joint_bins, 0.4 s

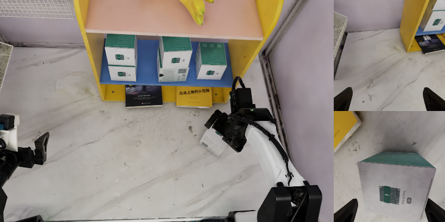R joints 1 87 65 -56 -6 40, 303 -274 111, 19 11 -98, -60 -77 -20, 93. L joints 14 38 42 -36 20 12, 257 304 243, 87 -14 -48, -16 -99 0, 94. Camera -4 -15 950, 42 -8 -90, -3 -100 8

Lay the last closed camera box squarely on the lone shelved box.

142 150 143 114 153 142 254 128 128 128 128 128 128 255
